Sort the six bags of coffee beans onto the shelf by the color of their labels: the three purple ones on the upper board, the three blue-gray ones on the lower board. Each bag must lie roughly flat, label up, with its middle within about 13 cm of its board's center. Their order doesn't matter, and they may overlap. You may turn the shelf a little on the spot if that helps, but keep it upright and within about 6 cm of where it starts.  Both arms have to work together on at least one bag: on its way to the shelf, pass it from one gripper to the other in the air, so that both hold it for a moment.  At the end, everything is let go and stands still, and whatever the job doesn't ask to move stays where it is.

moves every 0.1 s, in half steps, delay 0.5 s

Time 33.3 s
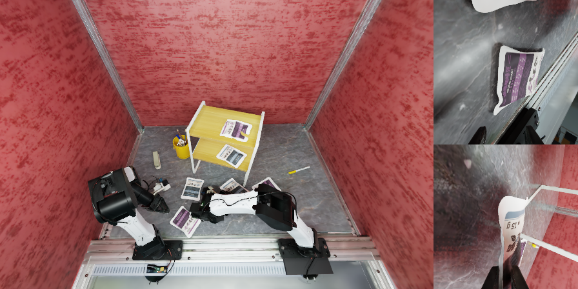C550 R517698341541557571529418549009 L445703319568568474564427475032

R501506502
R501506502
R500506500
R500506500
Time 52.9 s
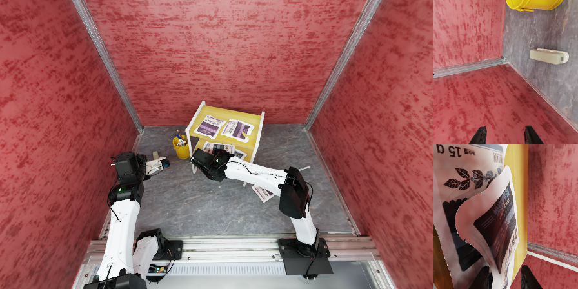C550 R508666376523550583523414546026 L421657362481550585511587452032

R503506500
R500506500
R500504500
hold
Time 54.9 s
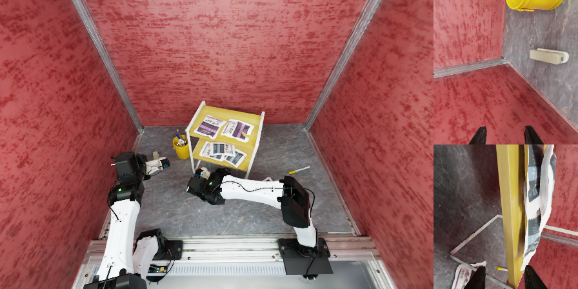C550 R515676352529549582523413544033 L421657362481550585511587452032

R578580464486526512500
R568574474486524512500
R554550486491518504500
R551534493492514496500
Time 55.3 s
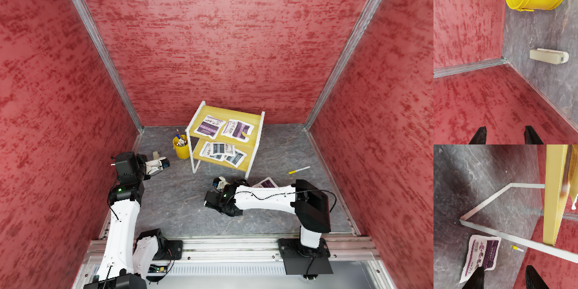C550 R536689343537554576531416544034 L421657362481550585511587452032

R528514495493510497500
R517508493493506497500
R509504491494504499500
R509502491494504499500
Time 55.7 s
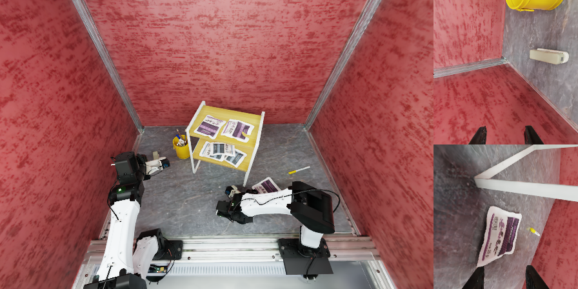C550 R547701340544557569534418546034 L421657362481550585511587452032

R509502491494504499500
R509502491495504496500
R509500491496504498500
R510500493
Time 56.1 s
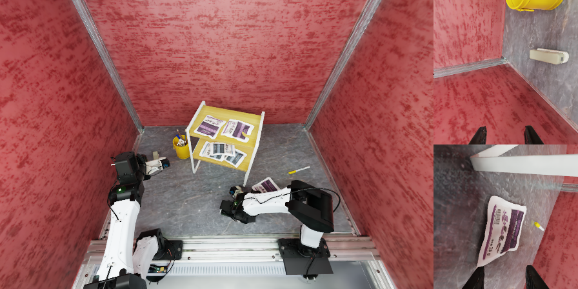C550 R549702340546557568535418545034 L421657362481550585511587452032

R507498495
R505498497
R502496499
hold
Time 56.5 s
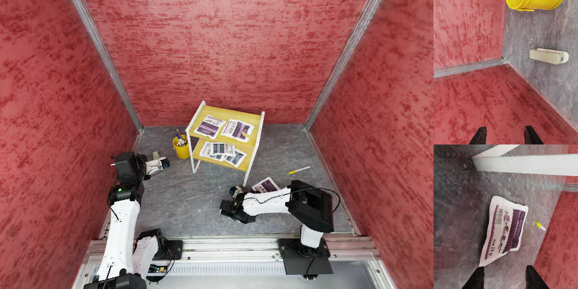C550 R549703340546558567535419546034 L421657362481550585511587452032

hold
hold
hold
hold
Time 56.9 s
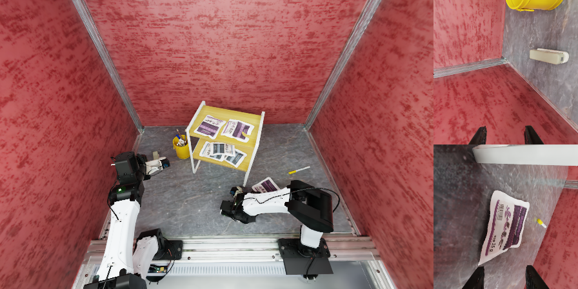C550 R550703339548558566535419546034 L421657362481550585511587452032

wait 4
R503520508500498500500
R510540515
R513548515
R514546517
R505534514
R500524514503494500500
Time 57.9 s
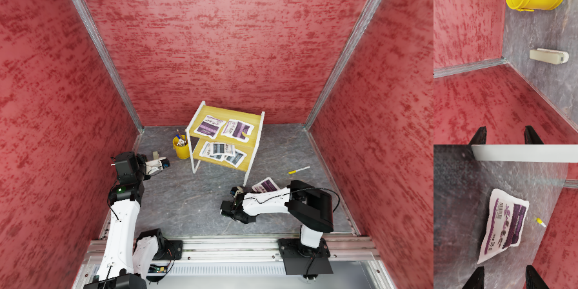C550 R550702339548558566535419546034 L421657362481550585511587452032

R504520512
R505520511
R508518511
R509516513
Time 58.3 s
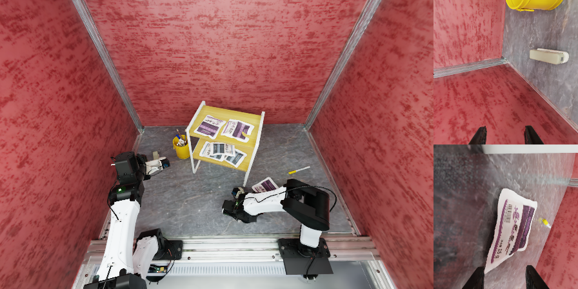C550 R552708341548559565535419547034 L421657362481550585511587452032

R512516516
R514514520
R517512524
R520510528502496496500
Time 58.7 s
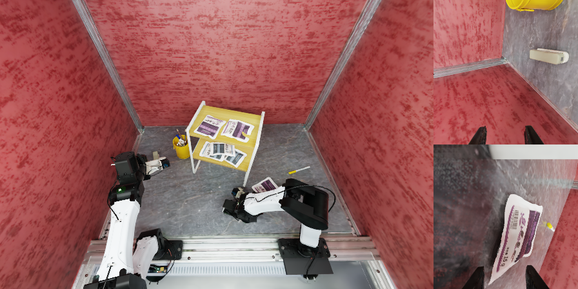C550 R552710341547560565536420547034 L421657362481550585511587452032

R519506531502496496500
R516504530
R510502517504496499466
R503500508506496498466
